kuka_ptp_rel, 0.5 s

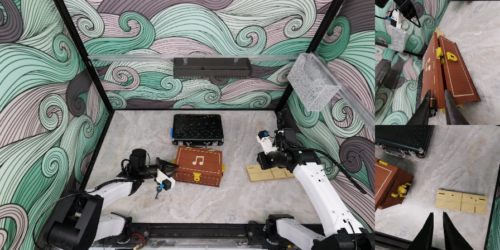R joints 2 62 55 -55 -7 -11, 259 -276 179, 48 13 -87, 25 -97 0, 19. L joints -16 73 20 19 53 91, 239 98 126, 28 -90 -33, -50 15 -85, 25. Camera -139 40 871, 65 1 -76, 0 -100 0

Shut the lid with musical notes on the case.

R: GRIP(19.4)
L: PTP_REL {A1 1.90, A2 3.90, A3 -7.88, A4 16.42, A5 0.34, A6 5.05}
L: GRIP(24.2)
